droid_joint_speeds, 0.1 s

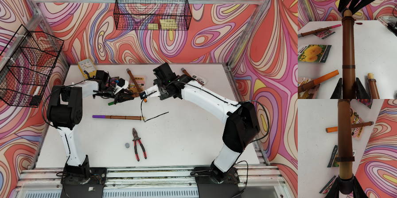R joints 39 100 84 -37 10 -79, 378 -40 189, 58 23 -78, 71 33 63, 21. L joints -7 115 73 -29 72 71, 375 98 124, -1 -96 -29, -100 1 0, 18. Camera -144 14 854, 57 -1 -82, -1 -100 1

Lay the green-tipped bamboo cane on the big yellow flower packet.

[0.07, 0.02, 0.09, -0.12, 0.14, 0.07, 0.99, 0.00, 0.00, 0.00, 0.00, 0.00, 0.00, 1.00]
